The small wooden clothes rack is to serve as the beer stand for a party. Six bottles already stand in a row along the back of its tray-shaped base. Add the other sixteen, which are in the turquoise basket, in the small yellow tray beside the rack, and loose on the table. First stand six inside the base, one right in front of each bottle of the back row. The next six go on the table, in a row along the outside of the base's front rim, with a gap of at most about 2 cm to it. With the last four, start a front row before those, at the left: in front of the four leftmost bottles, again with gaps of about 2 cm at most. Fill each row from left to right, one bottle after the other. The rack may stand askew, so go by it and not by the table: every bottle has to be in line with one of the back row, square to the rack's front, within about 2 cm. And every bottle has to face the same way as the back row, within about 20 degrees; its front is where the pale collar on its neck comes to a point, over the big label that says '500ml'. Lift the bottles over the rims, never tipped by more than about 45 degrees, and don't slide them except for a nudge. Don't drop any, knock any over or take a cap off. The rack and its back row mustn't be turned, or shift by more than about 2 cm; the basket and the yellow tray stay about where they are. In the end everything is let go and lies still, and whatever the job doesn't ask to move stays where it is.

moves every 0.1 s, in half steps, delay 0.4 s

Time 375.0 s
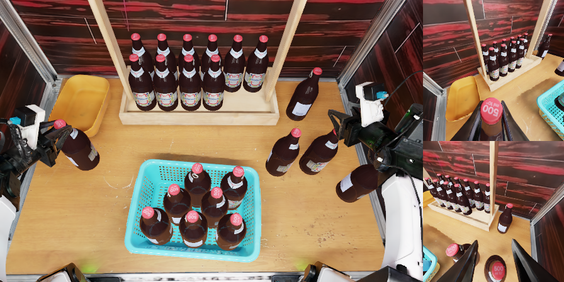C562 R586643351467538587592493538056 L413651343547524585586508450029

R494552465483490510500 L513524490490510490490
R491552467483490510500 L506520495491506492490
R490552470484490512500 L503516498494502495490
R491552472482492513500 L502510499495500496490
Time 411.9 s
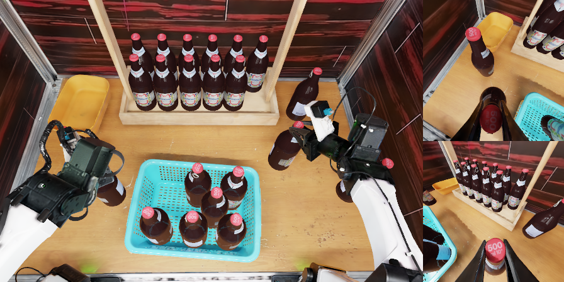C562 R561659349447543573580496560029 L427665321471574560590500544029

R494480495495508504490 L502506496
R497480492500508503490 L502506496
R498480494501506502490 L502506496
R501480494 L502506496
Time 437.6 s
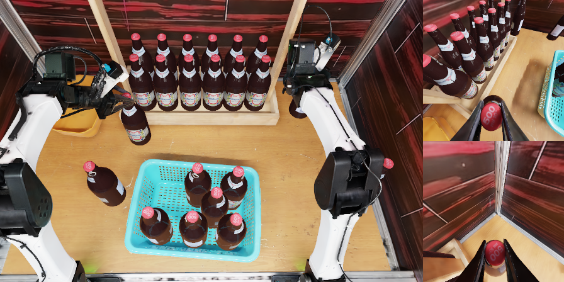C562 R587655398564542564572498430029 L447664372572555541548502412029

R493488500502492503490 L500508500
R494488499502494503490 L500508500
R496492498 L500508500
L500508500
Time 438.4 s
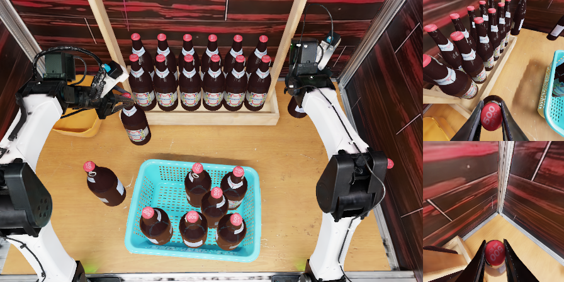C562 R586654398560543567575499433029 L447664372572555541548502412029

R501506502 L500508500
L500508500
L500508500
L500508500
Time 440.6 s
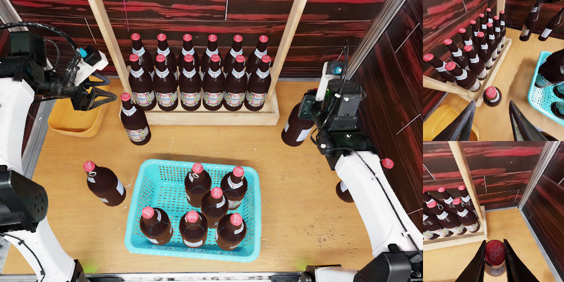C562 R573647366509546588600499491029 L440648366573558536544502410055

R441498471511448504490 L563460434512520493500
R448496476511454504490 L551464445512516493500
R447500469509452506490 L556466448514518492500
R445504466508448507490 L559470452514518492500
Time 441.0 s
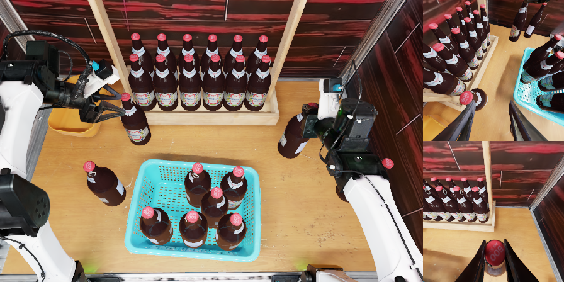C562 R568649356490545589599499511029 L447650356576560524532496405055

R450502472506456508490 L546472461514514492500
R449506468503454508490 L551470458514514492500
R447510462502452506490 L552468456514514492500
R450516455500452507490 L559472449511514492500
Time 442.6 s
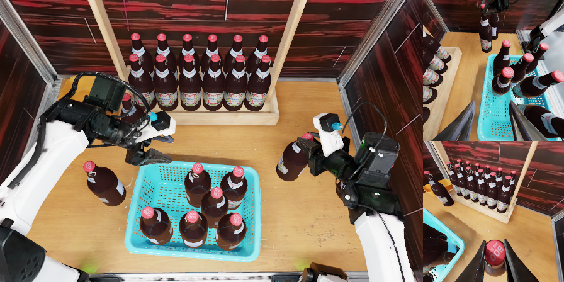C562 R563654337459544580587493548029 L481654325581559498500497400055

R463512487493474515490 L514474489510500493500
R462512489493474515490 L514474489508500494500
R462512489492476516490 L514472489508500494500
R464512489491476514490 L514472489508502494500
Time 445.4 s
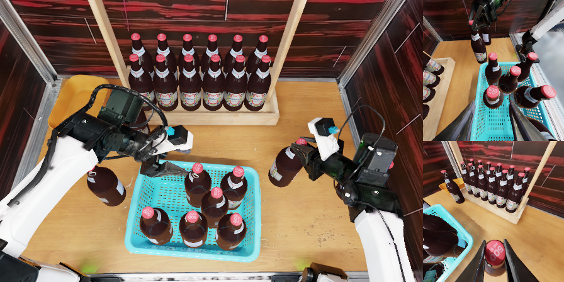C562 R559656334448544573581499558029 L490652317582557495493501400055

R495524496 L522530499
R499530498 L526544498
R502528503 L529554499
R505522506 L528556501
R505516506 L525556507501496504500
R505512506 L523554511501494504500
R503512508 L517544513502494506493
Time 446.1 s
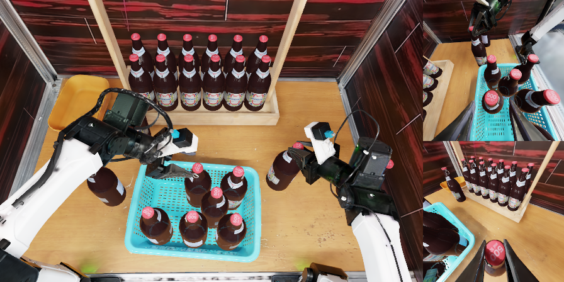C562 R558660333447545572581500559029 L494654316583555493491501400055

R503510508 L513538510502494506493
R504510505 L504530509502494506482
R504510505 L500528507499496506486
R502510503 L498526507499496506492
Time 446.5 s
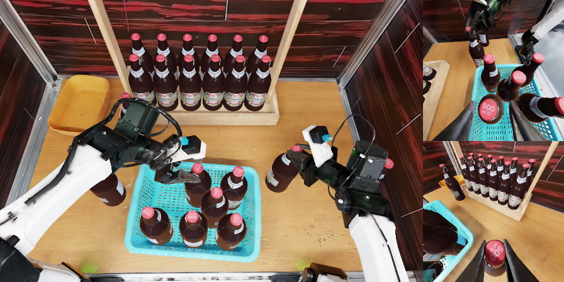C562 R558663333448545573581500559029 L498659315583555492490501400054

R504510502 L496526505499496506500
R504510502 L496526505498496507500
R504510502 L495526504498496507500
R503510500 L495524504498496507486
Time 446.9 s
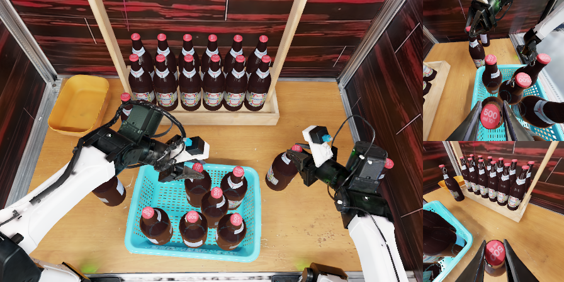C562 R558663333448543573581499559029 L500660315584555493491502400035

R503510500 L497516502499498506486
R503510500 L498508501500498503492
R502510499 L498508501500500503492
R502510499 L498508501500500503492
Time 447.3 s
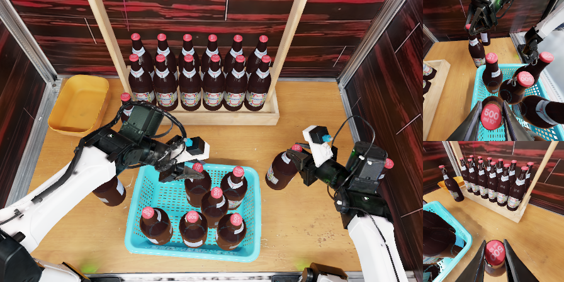C562 R558663334448543574581498558029 L500662316583555494492501400032

R502510499 L504492502505502496472
R502510499 L508474504508502491490
R502510499 L508476504508502491490
R502510499 L508476504508502491490
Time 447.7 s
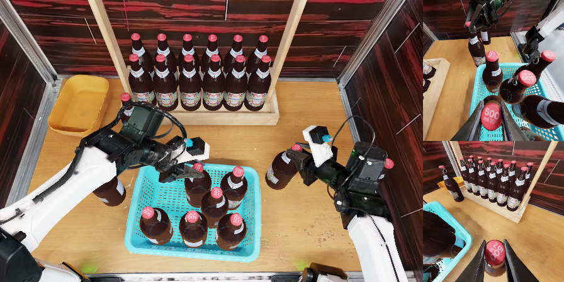C562 R558663334448542574581498558029 L500662316583556494493501400029

R502510499 L508476504508504491490
R502510499 L507476502508504491490
R502510499 L507476502508504491490
R502510499 L507476502508502491490
R502508499 L507476502508502491490
R502510499 L507476502508502491490
R502510499 L507478502507504492490
R502508499 L507478502507504492490
R502508499 L507478502507504492490
R502508499 L507478502507504492490
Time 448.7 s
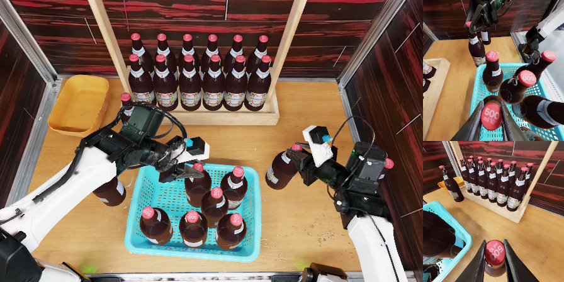C562 R558663334448542574581498558029 L500662316583556494493501400029

R502508499 L503468500505504496490
R502508499 L498456501502506499490
R502508499 L495434506504498499490
R502508499 L494418512503492498490
R502508499 L494408509505488494490
R502508499 L496410508506490491490
R502508499 L496412505506488491490
R502506499 L495412504507486490490
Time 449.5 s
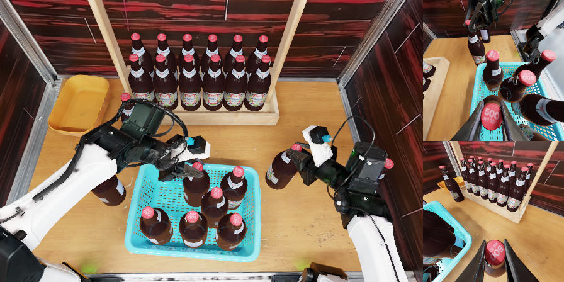C562 R558663334448542574581498559029 L499661316581558494493500400029

R500506497 L495410504507486490490
R500506497 L496408501509486488490
R500506497 L497404500510488487490
R500506497 L497404500509488486490
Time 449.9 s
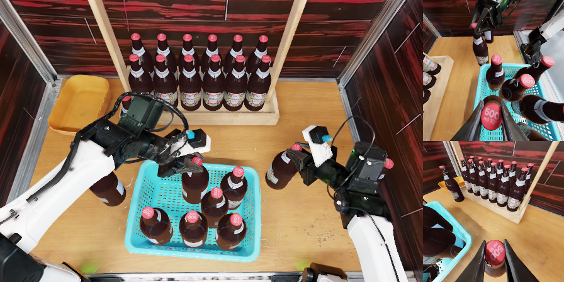C562 R558663334447542574581498559029 L499657318580560498497500400029

R502506499 L497410500509490486490
R502506499 L496414495508490487490
R502506499 L494416492504490489490
R502506499 L496418491506492488490
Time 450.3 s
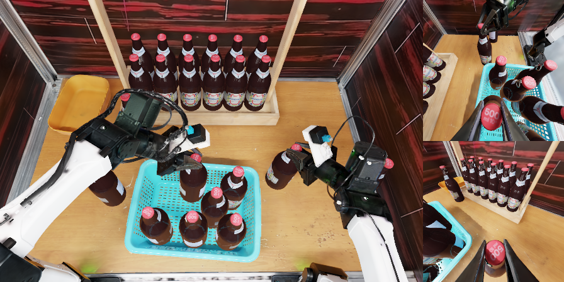C562 R558663334447542574581498559029 L498655319579561502504499400029

R502506499 L498420491507494490490
R502506499 L498424491509496488490
R500506497 L501426492510498487490
R502506499 L500426493509498486490
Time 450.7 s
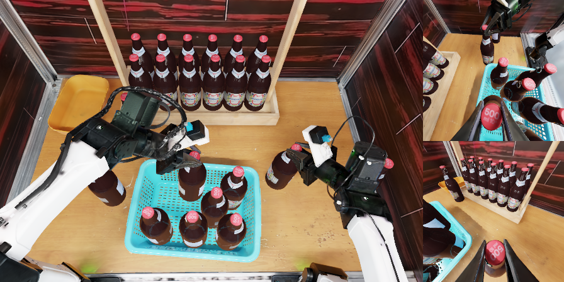C562 R558663334447542574581498559029 L497653320579561505508498400029

R502506499 L500426493509498486490
R502506499 L501432492510498487490
R500506497 L502448493509500488490
R500506497 L503476498502502493490
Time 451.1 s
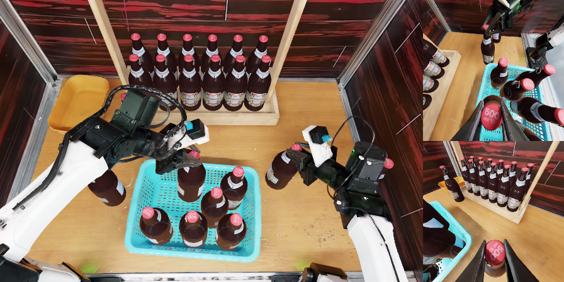C562 R558663334447542574581498559029 L497652320578562506509497400029

R500506497 L506502501
R502506499 L505514504
R500506497 L505514504
R500506497 L506516505
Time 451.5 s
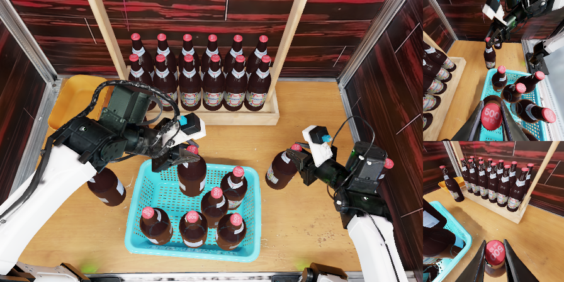C562 R558663334447542574581498559029 L496642319581557510511502401029

R500504497 L505514506
R502504499 L504512505
R502504499 L502506503
R500504497
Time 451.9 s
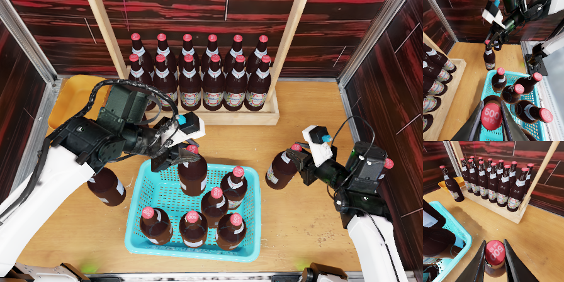C562 R558663334447542574581498559029 L496641318582556510511502401029

R500506497
R500504497
R500504497497500500529 L500488503504496499490
R499504498497500500529 L499478506504490499490
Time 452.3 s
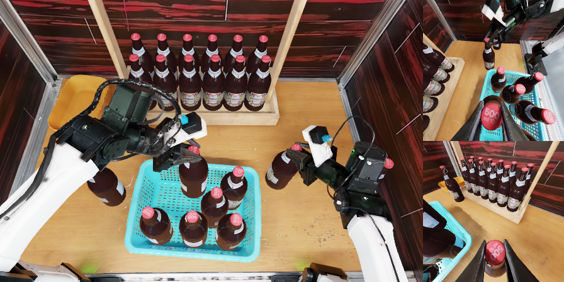C562 R558663334447542574581498559029 L497643319582557508510500401029

R498504497497500502525 L497458510506480498490
R490490497500496510500 L496438515509470498490
R494472495502496513500 L492412523513458498490
R496458491504496512500 L487390530516448495490
R503438480504498512500 L479388538518438494490
R508416474506498511500 L469396545515432494490
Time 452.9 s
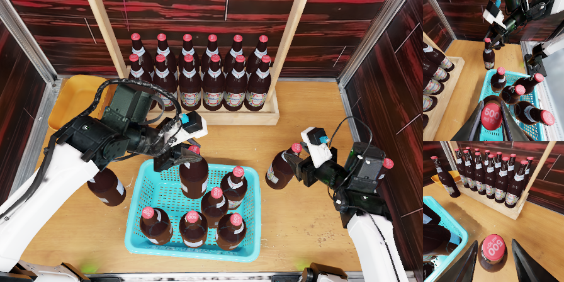C562 R560666334451546574582495557056 L498643319581558509513498401029

R511398467506500508500 L460418557514426495490
R511396462502500506500 L452434570512424496490
R516416458494508502500 L445446583515420497490
R520436460487518500500 L441446591516420495490
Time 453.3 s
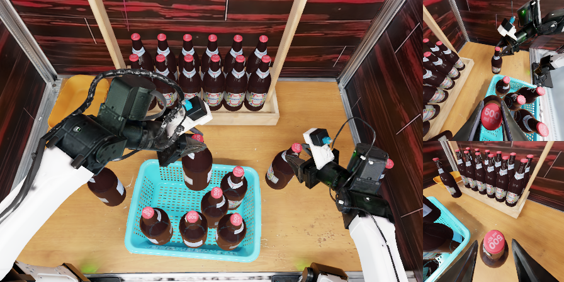C562 R561664332451546574582498557056 L499632322579556525530501405029

R537460460479528498500 L438448598518418494490
R558474464474536495500 L438450605521418495490
R578486467472542496500 L439456612521418495490
R583496471472542496500 L435464618521418495490
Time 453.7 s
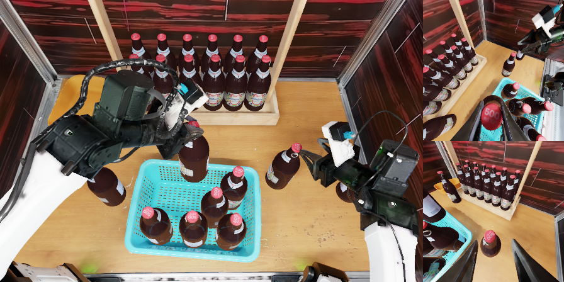C562 R565650328455545577585496552056 L496627328569557544554500416029

R580506473473540497500 L431466618524416495490
R577506476476536498500 L427462613525416494490
R572502479480532497500 L420460611528414494490
R571498482483530497500 L414458606529412496490
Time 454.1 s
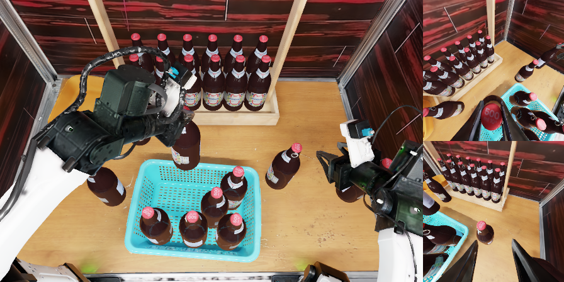C562 R575646323471555578593497536056 L490627338553558561575500434029

R567496486483528497500 L410464601530410497490
R562494486486528498500 L406470595529410499490
R557494490487526500500 L404476586530410500490
R554494490490526500500 L402480580530412503490
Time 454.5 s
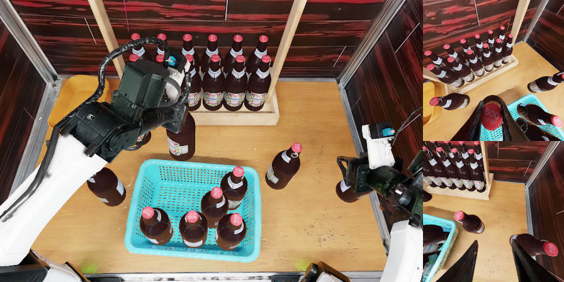C562 R587648320486566574598499519056 L487631348537560570588500453029

R554492492490524500500 L404476568529416506490
R551492495491524502500 L407474559530420507490
R546492496493522500500 L411472548526428508490
R544492495494522502500 L413476540524432509490
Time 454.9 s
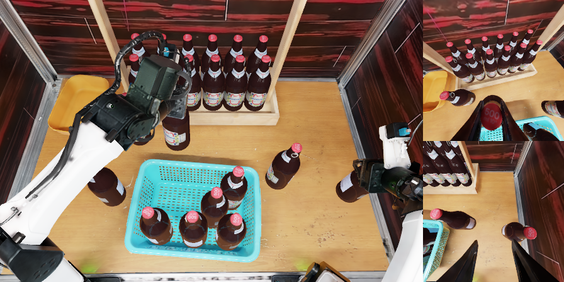C562 R597650317498574568600499504056 L481635359516560578598501479029

R540492497497520502500 L419480535520438510490
R537490500497520502500 L423486530517442513490
R525488504500516503500 L427480519516450515490
R521486505501514502500 L429480515516454515490
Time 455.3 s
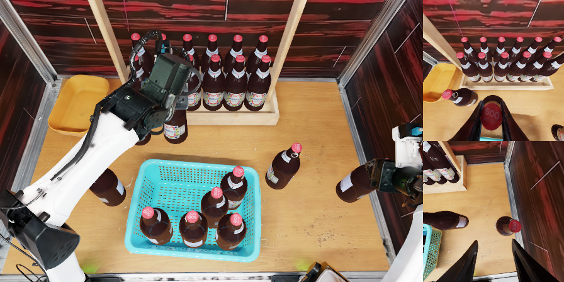C562 R606652316506579561600498493056 L476640368497559580600499504029

R520486503502514503500 L432478513517458517490
R518484504504512502500 L433474514517458517490
R518486504504512502500 L435472516517460517490
R515484507504510502500 L435472516517460517490
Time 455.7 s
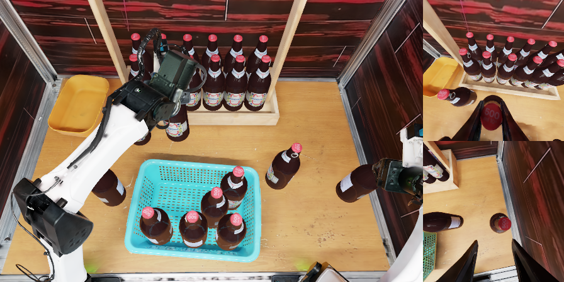C562 R611654315510582556599498486056 L475644372490561579599497515029

R516484508504510502500 L433472514516462518490
R516484508504510502500 L435474513516464518490
R515484507504510502500 L437476512516464518490
R512484506506510501500 L437474509516466518490
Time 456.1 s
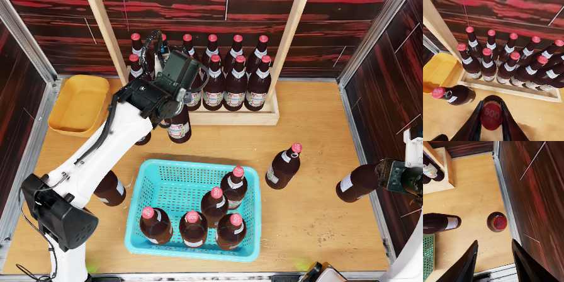C562 R613655314512583554598498482056 L475647373488563577598495519029

R509482506507508502500 L436468508517468520490
R506480508507506502500 L438464506517468520490
R506480508508506501500 L436462505518470521490
R504480509508506501500 L436462505518470521490
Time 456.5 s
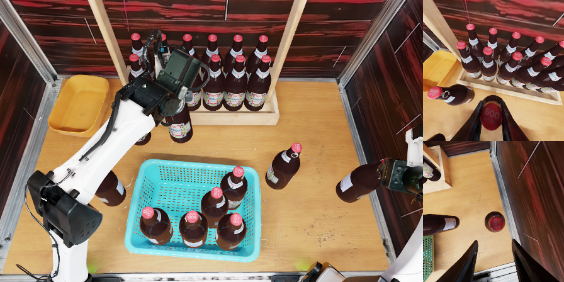C562 R615655314513584552598498480056 L475649374487564576597494522028

R504480509508506501500 L436462505518470521490
R503482508508504501500 L438462506518470521490
R503486508506502501500 L439464505517472523490
R499492506 L445466503515474521490
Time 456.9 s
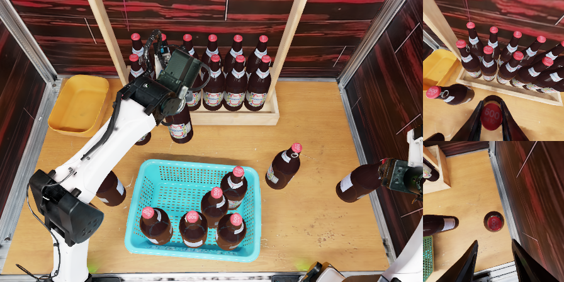C562 R615655314513585552598498479056 L475649374487565575597494523028

R499494506 L452470503514478519490
R498498504 L461474501512482516490
L468478501511484514490
L473480500510488513490
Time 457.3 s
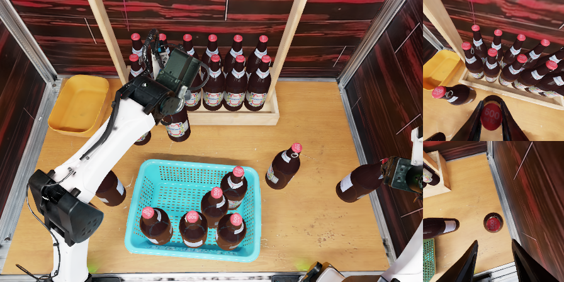C562 R616654314514584553597499476056 L473649375483564575596494526028

L478482501508490511490
L483486500506492508490
L490488500505494506490
L494492499
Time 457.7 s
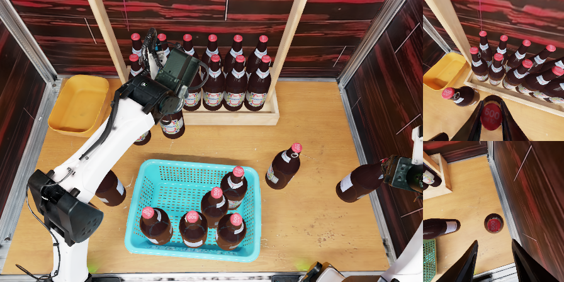C562 R616653315514583554597499477056 L470647375477560576595497531028

L497494500
hold
hold
hold
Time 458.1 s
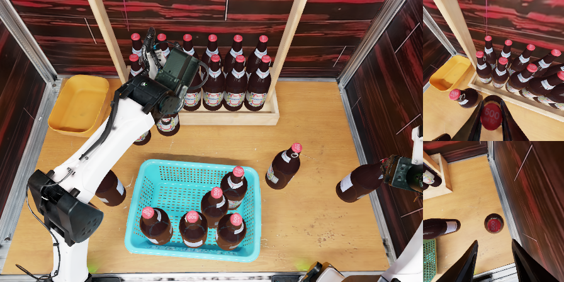C562 R616653315513583554597500477056 L467645376471557577594500535028

hold
R502504503 L499506496
R502506506 L494508492
R503512510 L489518488
R504518512 L483528483
R502524513 L483532487
R502532513 L486530495
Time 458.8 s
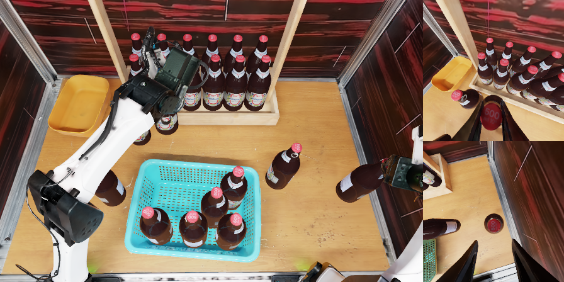C562 R616653315514583554597499477056 L467645376470556577593500536028

R502538513 L489524506505502494490
R504540512 L493524510507502492490
R505538514 L494524509506502495490
R507536512 L496524505506504495490
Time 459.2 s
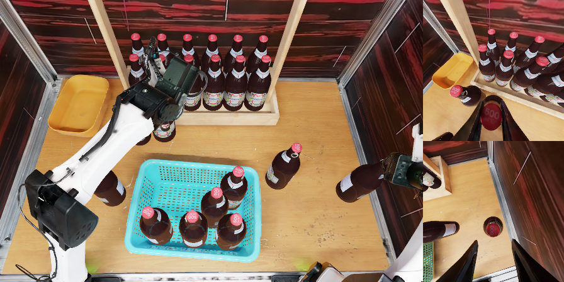C562 R617653317514582556597498477056 L465651374469558575593503536028

R507536512 L498522501504504495490
R506536511 L497518500504504495490
R503536508 L497512500504504495490
R505532506 L497512500504504495490
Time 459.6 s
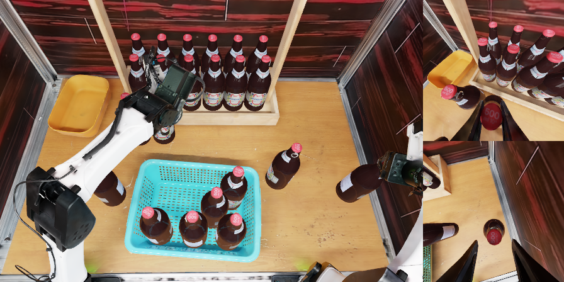C562 R617657320513582556598499478056 L464658375468558575593503537028

R504530505 L498510497504504495490
R504528505 L498512497502504496490
R501526502496504501493 L496514495
R502526499496504501493 L498518494
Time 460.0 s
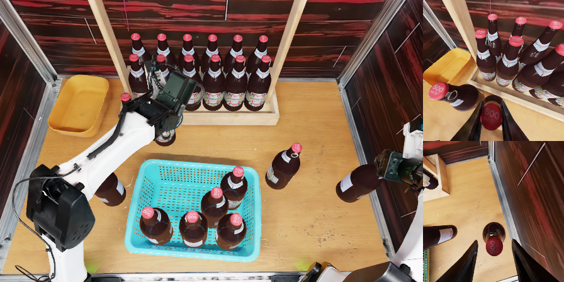C562 R618660322513582556598499478056 L464663376469557576593502537028

R501522494496504501481 L498518494
R499522496496504501485 L497518492
R498520494494504502492 L498518494
R498520494494504502500 L498518494
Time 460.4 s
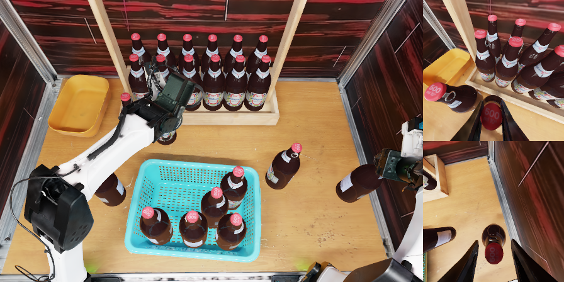C562 R618661324514582556597499478052 L464663376469556577593500537029

R500516493 L497518492
R501512494 L497518492
R500506497498500501485 L498518494
R499502498500500500485 L499518496494504499490
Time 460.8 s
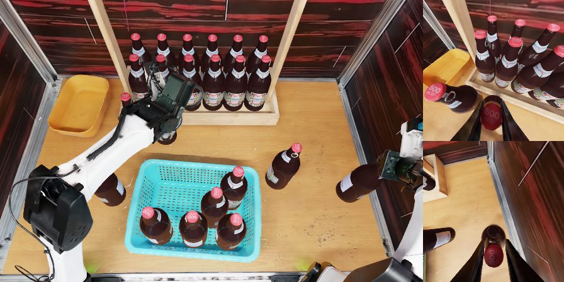C562 R618662324514582556597499477036 L464663376470556577593500537029

R502502499500500500492 L500518497494504499490
R502502499499500498493 L500518497493504500490
R502502499499500498493 L502518499494502502490
R505486506505500496472 L503516498494502502490
